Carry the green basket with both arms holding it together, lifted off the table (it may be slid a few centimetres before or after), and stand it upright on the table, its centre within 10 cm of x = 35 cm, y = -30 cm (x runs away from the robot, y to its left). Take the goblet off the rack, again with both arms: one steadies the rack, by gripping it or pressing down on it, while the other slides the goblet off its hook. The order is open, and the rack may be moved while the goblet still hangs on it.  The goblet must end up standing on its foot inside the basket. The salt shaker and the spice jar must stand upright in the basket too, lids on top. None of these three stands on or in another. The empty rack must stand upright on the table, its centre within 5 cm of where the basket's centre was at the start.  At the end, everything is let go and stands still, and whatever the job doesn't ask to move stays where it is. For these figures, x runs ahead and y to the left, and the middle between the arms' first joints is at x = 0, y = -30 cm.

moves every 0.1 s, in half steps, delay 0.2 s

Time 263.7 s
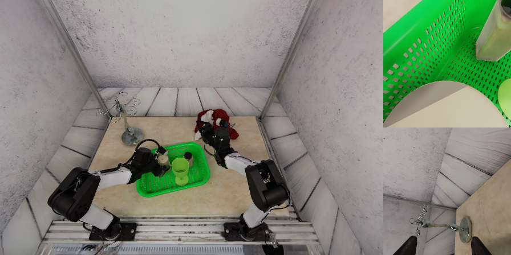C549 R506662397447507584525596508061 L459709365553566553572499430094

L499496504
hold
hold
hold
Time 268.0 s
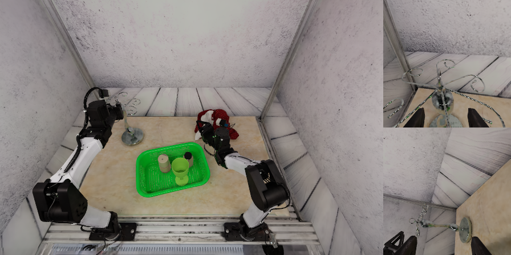C549 R506662397447507584525596508061 L400632406484520597599501516044

L482474508508494500500
L485474505507496501500
L487474505507496501500
L487476505507496501500
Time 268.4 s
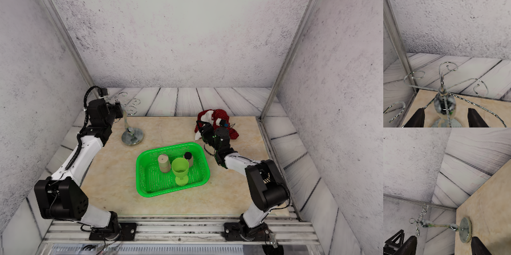C549 R506662397447507584525596508061 L399632408483519597598501517044

L487476505507496501500
L490480502506496500500
L493486502
L497494500
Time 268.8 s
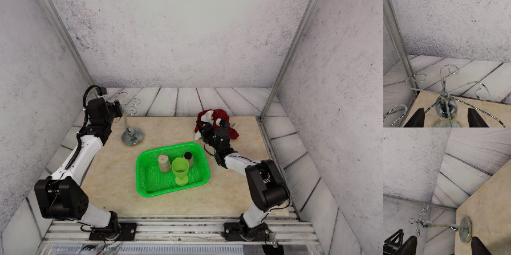C549 R506662397447507584525596508061 L398629408481517597598501519044

hold
hold
L500504500
hold
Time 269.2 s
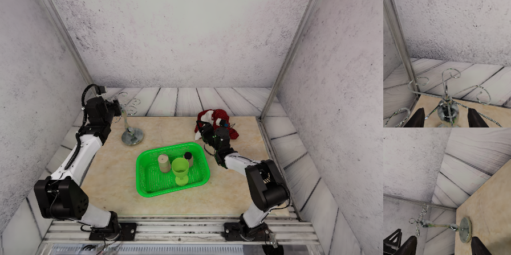C549 R506662397447507584525596508061 L398628408481516597598500520044

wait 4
L499504507500502500489
L498508514500502500489
L496512531500502500494
L495512544
L494512557
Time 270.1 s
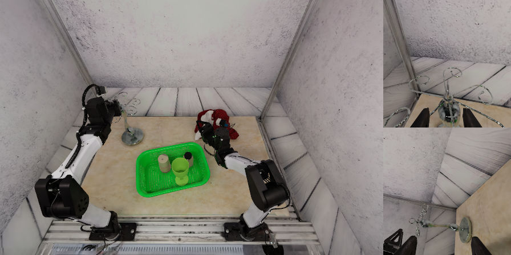C549 R506662397447507584525596508061 L397631410480517596598500520034

L496510555504504501500
L497506551506506500500
L502496534507506501500
L503490527507506501500
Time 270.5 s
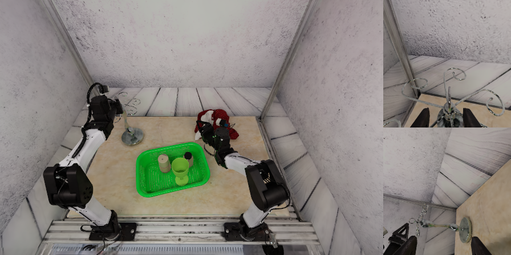C549 R506662397447507584525596508061 L395636419479519596598501521034

L503490524507506501500
L503492524504504501500
L501498523
L504500520
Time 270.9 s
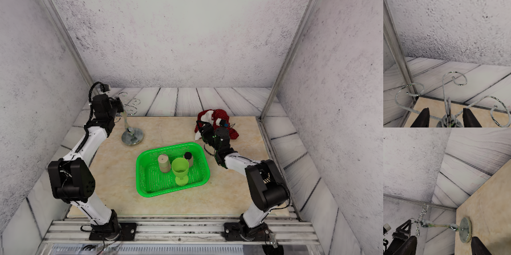C549 R506662397447507584525596508061 L394636423480517596598500520034

L505498515
L504498514
L502498515
L502496515504504501500
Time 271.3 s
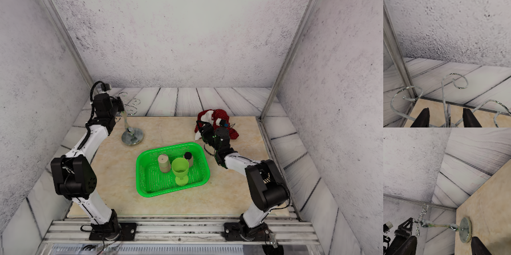C549 R506662397447507584525596508061 L394637425480518596598500520034

L503496511
L505494507
L506490505
L506492503
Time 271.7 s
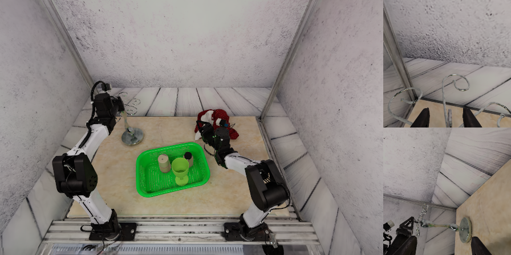C549 R506662397447507584525596508061 L393638427480517596598500521034

L506492503
L506494503
L503496503501504501466
L501498501500502500466
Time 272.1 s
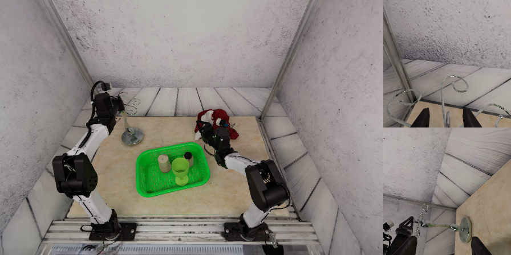C549 R506662397447507584525596508061 L394637427481516597598500519034

L501500501499502501486
hold
hold
hold
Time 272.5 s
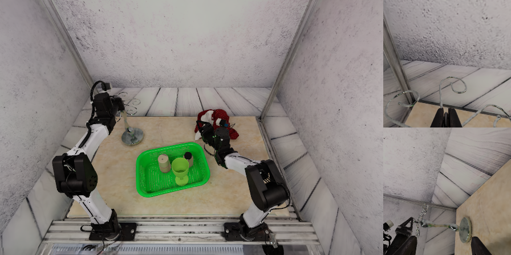C549 R506662397447507584525596508061 L394637427482516597598500518004

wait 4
L500494497
L500488497
L506474500
L513458498
L533444500500504500496
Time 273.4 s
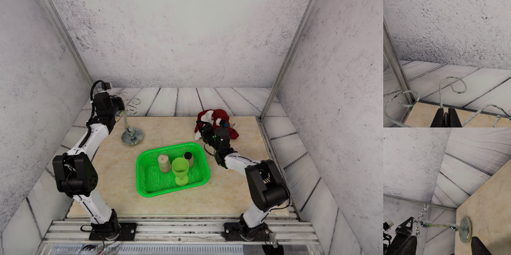C549 R506662397447507584525596508061 L394637428482517597598500518004

L551430500503506500496
L577428502507510501496
L594426504513512498496
L587424503518512498496
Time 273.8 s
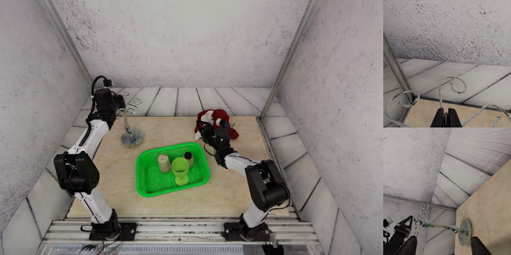C549 R506662397447507584525596508061 L398636430484524596599503516004

L587424506521512495496
L584424506522510493496
L585422507524510492496
L591422507524512492496
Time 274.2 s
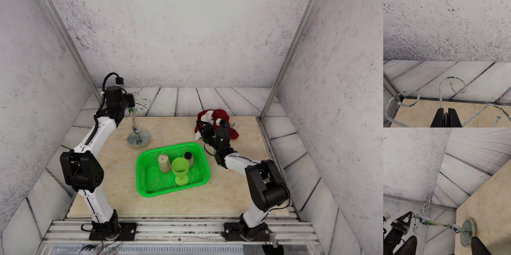C549 R506662397447507584525596508061 L412636431491527596600505508004

L595422508524512492496
L591422507524512489496
L591422507524512489496
L592420505524512489496
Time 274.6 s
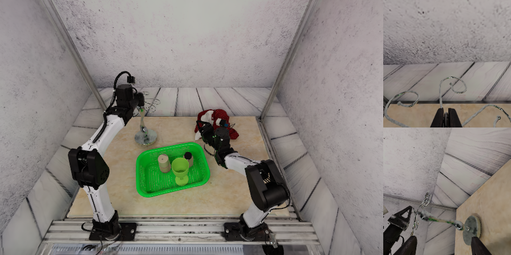C549 R506662397447507584525596508061 L427636434498527596600506500004

L588420504522512488496
L591420504522512488496
L592422502523512486496
L577422502523510486496
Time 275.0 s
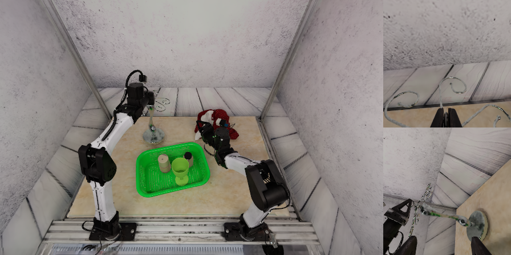C549 R506662397447507584525596508061 L441636437506527596600506493004

L568428499525508485496
L562434500523508483496
L542432498522504485496
L534444498522504485496
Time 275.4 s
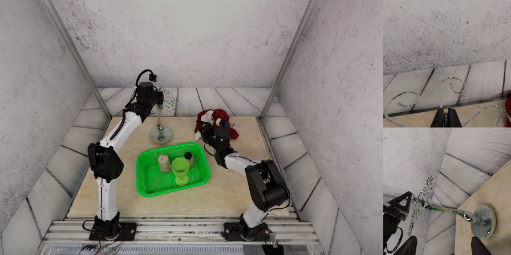C549 R506662397447507584525596508061 L452636438511526596599506487004

L527458497522502485496
L520468496522502485496
L515478495519502485496
L511484491515502487496
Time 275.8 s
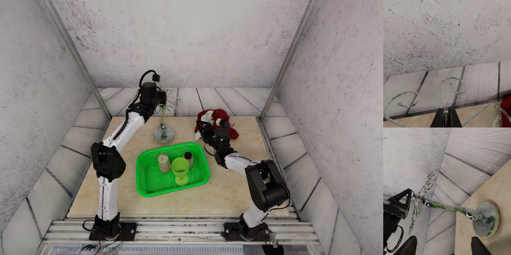C549 R506662397447507584525596508061 L455636439513523597599505486004

L509484487509502490496
L509490484505502491496
L508496485504500493496
L508500485504500493496
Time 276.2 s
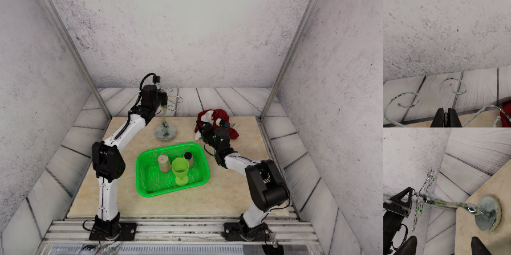C549 R506662397447507584525596508061 L456636440513518598599503486004

L508502485501500493496
L508504485
L509508484
L509508484
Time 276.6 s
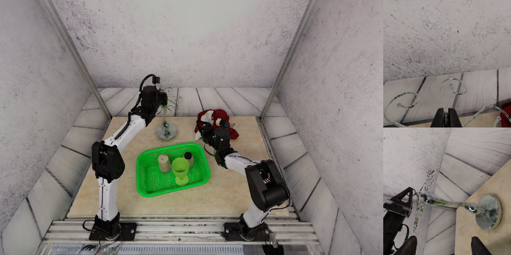C549 R506662397447507584525596508061 L456637440513516598599503486004

L509508484
L511506485
L509508487
L509508487
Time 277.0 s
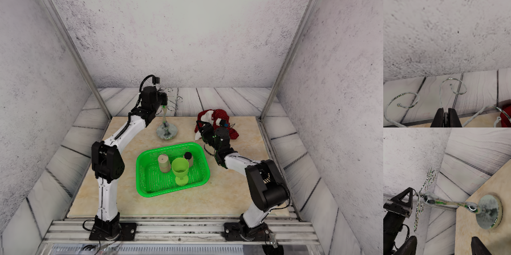C549 R506662397447507584525596508061 L456637440513515598599502486004

L509506487
L509506487497502497540
L511506488496502499540
L510504492496502499538
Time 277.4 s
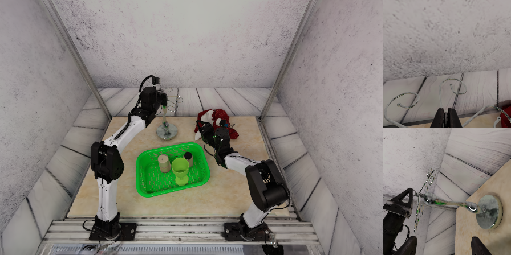C549 R506662397447507584525596508061 L456637439513515598599502487015

L500492494500502497512
L494490497500500497506
L490488499
L492488500
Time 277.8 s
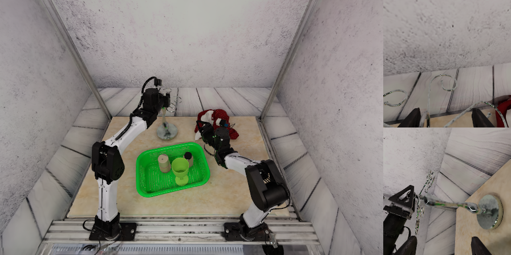C549 R506662397447507584525596508061 L458639438515517597599501485053

L494490500
L497488500
L497490500
L497490500
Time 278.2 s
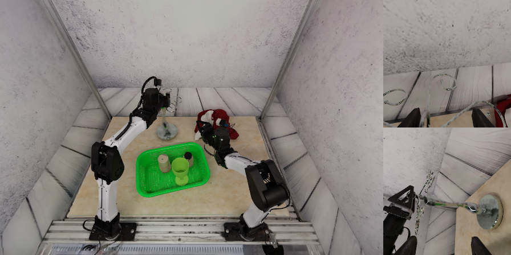C549 R506662397447507584525596508061 L458639438515518597599500484053

L497490500
L497492500
L496492502
L497494503
L497494503
L497496503
hold
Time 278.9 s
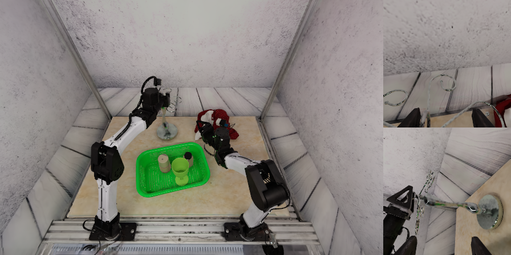C549 R506662397447507584525596508061 L458638438515517597599500484053

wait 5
L498498493
L499496486
L491488468
L486484453
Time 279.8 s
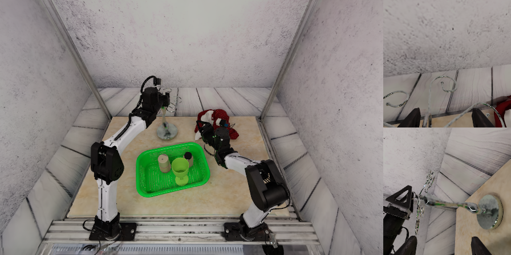C549 R506662397447507584525596508061 L458637437515517597599500485053

L477474436
L471464431
L479474449
L482470451497500503500
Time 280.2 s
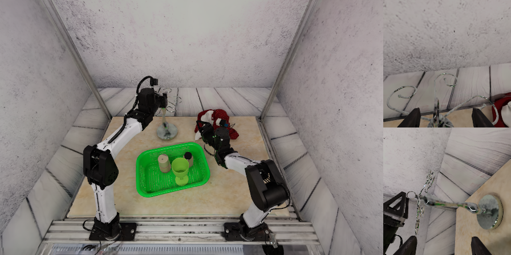C549 R506662397447507584525596508061 L454632429515516598599500485053

L482474449493500505500
L492480444489500506500
L498476439489500506500
L508488453490500505500
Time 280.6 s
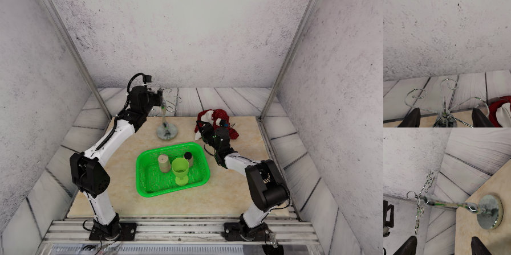C549 R506662397447507584525596508061 L451621421515512598599499485053

L514500467490500505500
L515514484490500505500
L510522492490500505500
L507520495493500505500
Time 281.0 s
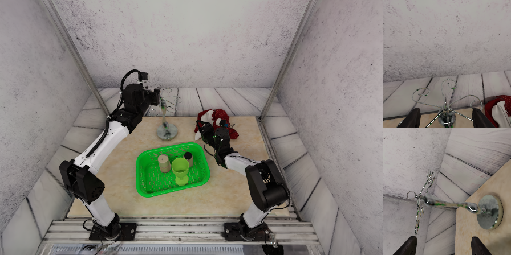C549 R506662397447507584525596508061 L451616415515513598599499485053

L506516497494500503500
L506516497494500503500
L506516497494500503500
L506514497
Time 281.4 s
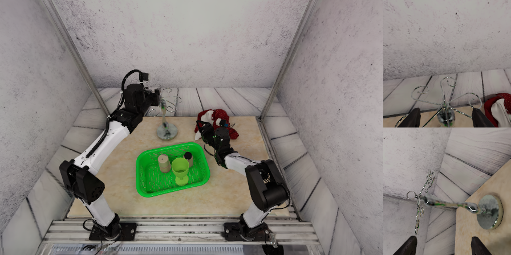C549 R506662397447507584525596508061 L451616415515514598599500485053

L504510498
L501508499
L500506500
hold
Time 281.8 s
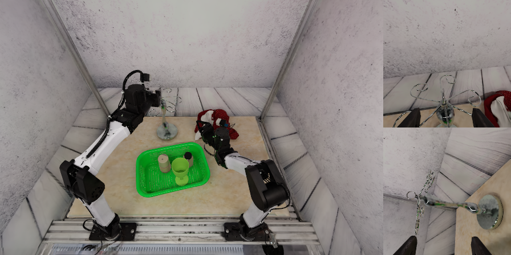C549 R506662397447507584525596508061 L452618414515516598599500485053

hold
hold
hold
hold
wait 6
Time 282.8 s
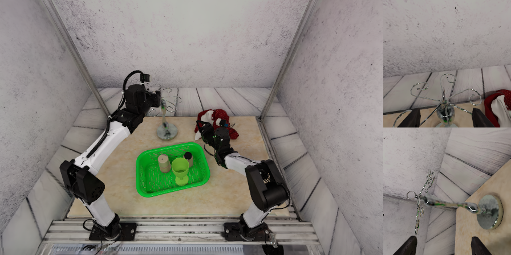C549 R506662397447507584525596508061 L452618414515516598599500485053

hold
hold
hold
hold
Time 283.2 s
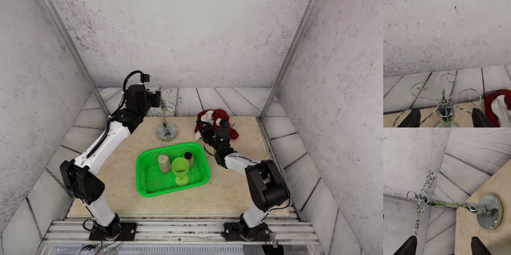C549 R506662397447507584525596508061 L452618414515516598599500485053

done
